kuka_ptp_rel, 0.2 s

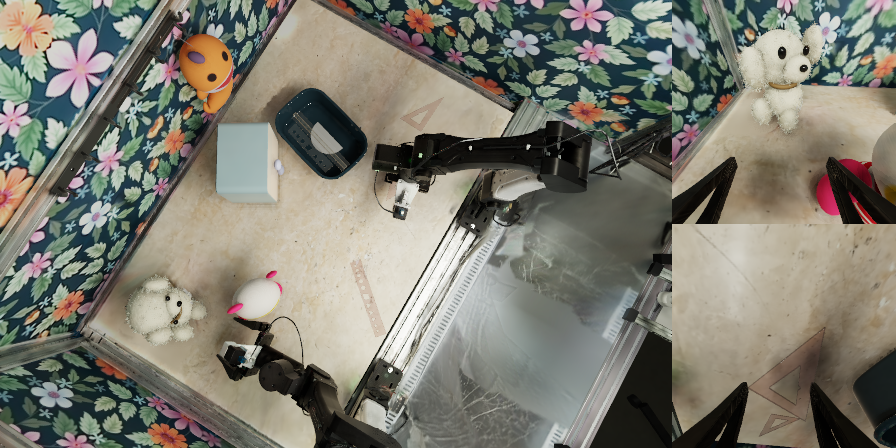R joints 22 84 50 -55 1 -85, 219 -224 65, 2 -1 -100, 96 27 2, 63. L joints 3 93 18 59 -4 0, 385 342 101, 95 13 -29, 12 -99 -3, 92. Camera 255 56 1088, 5 -9 -99, -86 -51 0

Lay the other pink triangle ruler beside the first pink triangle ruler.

R: PTP_REL {A1 -6.74, A2 1.19, A3 1.11, A4 0.40, A5 -0.09, A6 -3.23}
R: GRIP(58.1)
L: GRIP(92.0)
